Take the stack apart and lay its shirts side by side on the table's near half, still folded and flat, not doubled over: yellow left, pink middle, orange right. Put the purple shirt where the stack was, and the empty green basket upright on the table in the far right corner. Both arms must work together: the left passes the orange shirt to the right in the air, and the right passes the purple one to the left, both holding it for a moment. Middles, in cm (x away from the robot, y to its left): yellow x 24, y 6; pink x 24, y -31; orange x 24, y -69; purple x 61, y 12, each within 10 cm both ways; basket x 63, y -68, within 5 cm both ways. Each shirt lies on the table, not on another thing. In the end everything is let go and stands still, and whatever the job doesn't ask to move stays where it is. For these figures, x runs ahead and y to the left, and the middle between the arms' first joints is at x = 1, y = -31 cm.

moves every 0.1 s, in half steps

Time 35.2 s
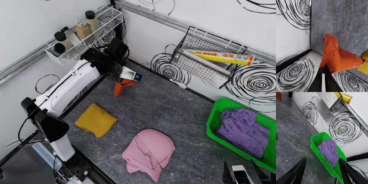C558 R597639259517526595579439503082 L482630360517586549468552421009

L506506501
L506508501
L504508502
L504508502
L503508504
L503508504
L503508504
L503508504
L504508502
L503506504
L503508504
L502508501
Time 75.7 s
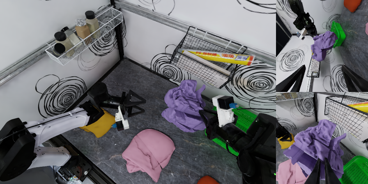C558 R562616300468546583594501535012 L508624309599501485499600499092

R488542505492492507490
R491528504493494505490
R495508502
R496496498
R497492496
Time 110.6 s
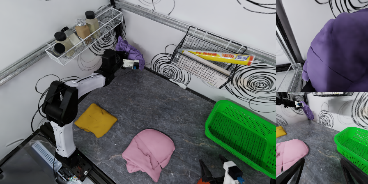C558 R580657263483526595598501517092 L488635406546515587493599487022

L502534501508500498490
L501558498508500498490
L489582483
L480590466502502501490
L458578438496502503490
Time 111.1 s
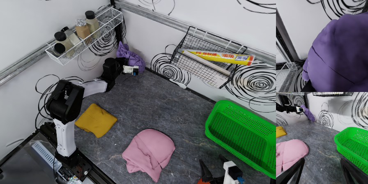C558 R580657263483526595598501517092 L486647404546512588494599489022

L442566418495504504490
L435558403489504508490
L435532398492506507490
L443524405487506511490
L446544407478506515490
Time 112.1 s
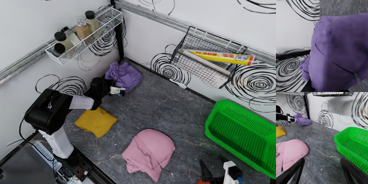C558 R580657263483526595598501517092 L465672379540540582482592464022

L492546457480508512490
L493536462484508509490
L493528467486506508490
L495524468487506507490
L497524469487506507490
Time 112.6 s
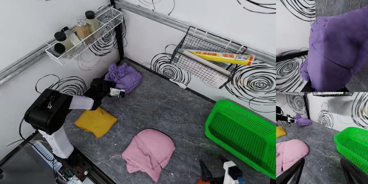C558 R580657263483526595598501517092 L465675378540544581480590461022

L496522470487506507490
L496522470489506508490
L498518474490506506490
L499516481494504503490
L501510489495502502490
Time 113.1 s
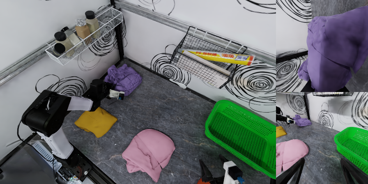C558 R580657263483526595598501517092 L464677374540548578477588458022

L501506494
hold
L503498499
L502496501
L502496501
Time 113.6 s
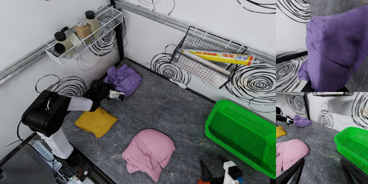C558 R580657263483526595598501517092 L464678374540549577476587457022

L502496501
hold
hold
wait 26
L499504497497500501507
L498508495496500503500
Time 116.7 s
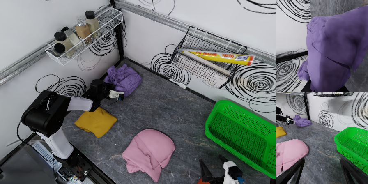C558 R580657263483526595598501517092 L464677374540549577477587457022

L497512494494502503523
L496516491491502504522
L494522485487502507540
L494524478484502509539
L481524455477502513526
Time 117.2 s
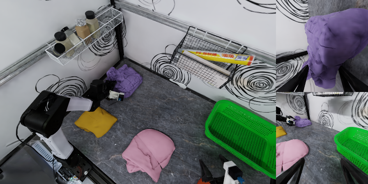C558 R580657263483526595598501517092 L463678372540552575476585454079

L469526435471502516507
L460520414465504517500
L453520403463504518500
L449488397466504516505
L449460394470504513505
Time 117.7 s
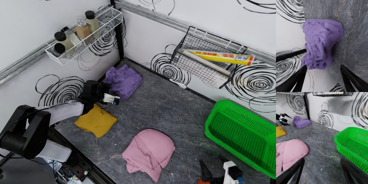C558 R580657263483526595598501517092 L457671360536562570471579445086

L458432411480504507506
L465424426488504505500
L477450451489504503500
L486464472492504502500
L493490485492504502500
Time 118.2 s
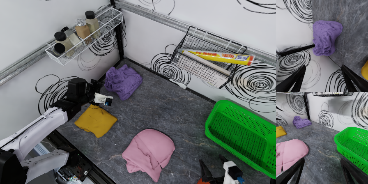C558 R580657263483526595598501517092 L451653351536560572472580447090

L497506489491504504500
L500510491491504504500
L501508494492504502500
L500506496495504502500
L501504498495504502500
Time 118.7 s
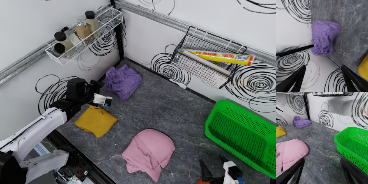C558 R580657263483526595598501517092 L451654350535562570471579446090

L501502498495504502500
hold
L501506498
L501512498
L500510500
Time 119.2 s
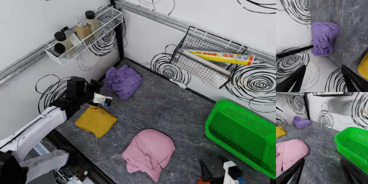C558 R580657263483526595598501517092 L451654349536563569470578445090

L500506500
hold
hold
hold
hold
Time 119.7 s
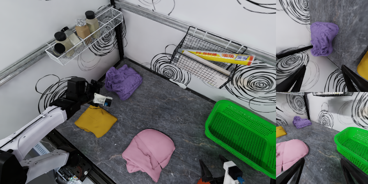C558 R580657263483526595598501517092 L451654349536564568470577444090

hold
hold
hold
hold
hold
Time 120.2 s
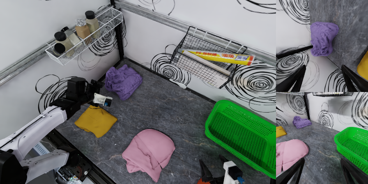C558 R580657263483526595598501517092 L451654349536564568470577444090

hold
hold
hold
hold
hold
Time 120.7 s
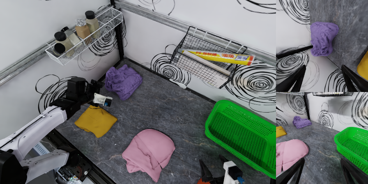C558 R580657263483526595598501517092 L451654349536564568470577444090

done
